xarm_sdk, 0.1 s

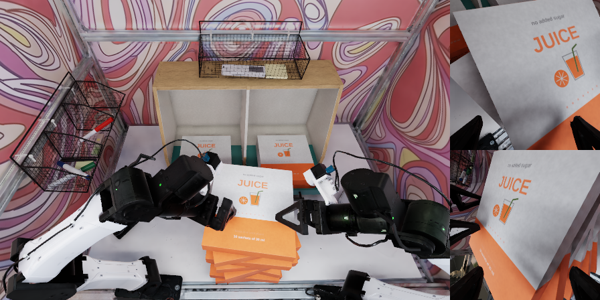R 108 -84 330, 24 74 -63, 32 -67 -67, 91. L 130 98 325, 38 -49 -79, -47 -83 30, 91. Camera -140 57 870, 63 4 -78, 6 -100 0
right.set_servo_cartesian([107.9, -83.6, 330.1, -133.4, -23.7, 2.7])
right.set_gripper_position(810)
left.set_servo_cartesian([130.3, 98.1, 325.2, 159.3, -32.9, -17.8])
left.set_gripper_position(815)

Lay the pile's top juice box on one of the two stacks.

right.set_servo_cartesian([105.6, -76.0, 328.3, -133.9, -23.2, 4.8])
right.set_gripper_position(821)
left.set_servo_cartesian([112.9, 93.0, 313.9, 158.6, -29.7, -21.5])
left.set_gripper_position(820)
